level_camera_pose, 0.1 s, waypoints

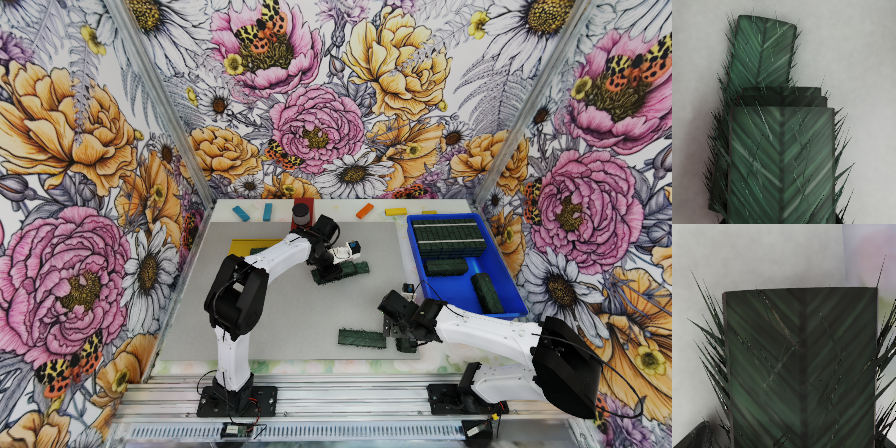R 204 847 319, 3 94 34, 99 0 -10, 80. L 6 812 484, 40 91 11, 33 -3 -94, 38. Camera 885, 0 76 65, 100 0 0
R551712330503594534599500490080 L502703371540591511533497406038

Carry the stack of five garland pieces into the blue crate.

R552713330505594534599499489080 L515700380546588509520499402027
